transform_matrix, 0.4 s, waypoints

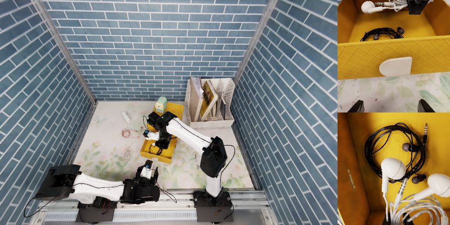R 241 -40 162, -2 5 -100, 94 -33 -4, 14. L 141 28 104, 86 -26 -45, -32 -95 -6, 58. Camera -117 -51 891, 64 -2 -77, -1 -100 2
right matrix: 0.334 0.942 -0.020 0.241 0.941 -0.333 0.054 -0.040 0.044 -0.036 -0.998 0.162; gripper: 0.014
left matrix: 0.410 -0.317 0.855 0.141 -0.193 -0.946 -0.259 0.028 0.892 -0.059 -0.449 0.104; gripper: 0.058

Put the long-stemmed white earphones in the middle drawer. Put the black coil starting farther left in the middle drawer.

right matrix: 0.346 0.938 0.008 0.245 0.937 -0.346 0.052 -0.036 0.051 -0.010 -0.999 0.136; gripper: 0.000
left matrix: 0.368 -0.268 0.891 0.146 -0.097 -0.964 -0.249 0.022 0.925 0.005 -0.381 0.123
